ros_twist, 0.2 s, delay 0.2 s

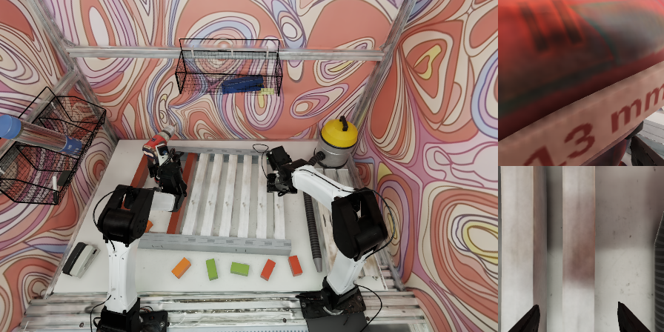R 394 -207 100, 42 -7 -90, -16 -99 0, 63. L 562 259 140, 87 49 0, 49 -87 -12, 78. Camera -118 -16 872, 63 -8 -77, -12 -99 1

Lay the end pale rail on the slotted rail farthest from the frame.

right_twist: {linear: {x: 0.000, y: 0.000, z: 0.000}, angular: {x: 0.00, y: 0.00, z: 0.00}}
right_gripper: {position: 0.062}
left_twist: {linear: {x: 0.002, y: 0.003, z: -0.002}, angular: {x: 0.00, y: 0.00, z: 0.01}}
left_gripper: {position: 0.081}
